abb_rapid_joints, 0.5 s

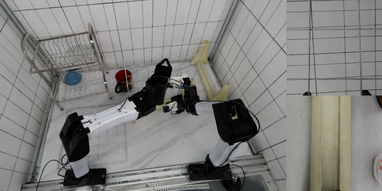R joints 11 102 44 10 -30 -90, 380 -146 40, 47 60 -65, 73 16 66, 0. L joints -58 107 90 14 -41 91, 388 -100 356, 96 -29 -3, -2 4 -100, 52. Camera -100 0 864, 55 0 -83, -4 -100 -3
T_ROB_R: MoveAbsJ [11.1,102.3,44.3,9.6,-30.2,-90.2], vmax, fine, tool0;
T_ROB_R: g_MoveTo 0.0;
T_ROB_L: MoveAbsJ [-57.9,106.6,90.0,14.3,-41.4,90.5], vmax, fine, tool0;
T_ROB_L: g_MoveTo 52.4;

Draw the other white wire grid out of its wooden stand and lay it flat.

T_ROB_R: MoveAbsJ [11.2,102.5,43.6,7.7,-29.6,-90.4], vmax, fine, tool0;
T_ROB_L: MoveAbsJ [-58.3,107.2,111.6,-3.0,-41.2,91.7], vmax, fine, tool0;
T_ROB_L: g_MoveTo 12.0;
